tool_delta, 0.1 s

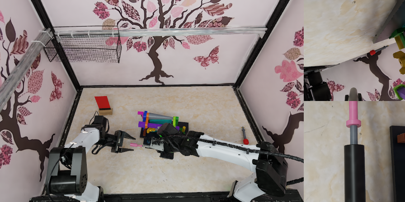R 29 775 347, -46 84 29, 13 -26 96, 15. L -103 786 372, 86 51 6, 13 -34 93, 46. Camera 894, 0 77 64, 100 0 0

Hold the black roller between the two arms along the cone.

R500500500500500500485 L494497501499497501501
